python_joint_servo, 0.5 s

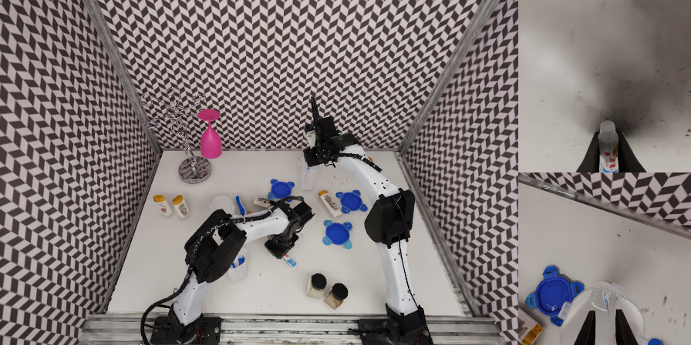R joints 20 135 134 -54 0 -1, 553 -102 154, 52 20 -83, 35 -94 0, 16. L joints -50 117 82 -55 0 -94, 240 19 13, -1 1 -100, 70 -72 -1, 16. Camera -112 75 887, 63 2 -78, 1 -100 -2
right.servo_j([0.351, 2.352, 2.330, -0.949, -0.003, -0.010])
right.gripper.move(0.016)
left.servo_j([-0.879, 2.042, 1.427, -0.960, -0.003, -1.648])
left.gripper.move(0.016)

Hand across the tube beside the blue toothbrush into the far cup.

right.servo_j([0.487, 1.612, 1.336, -0.155, 0.141, 0.297])
right.gripper.move(0.052)
left.servo_j([-0.690, 1.863, 1.578, -1.064, 0.175, -1.626])
left.gripper.move(0.012)
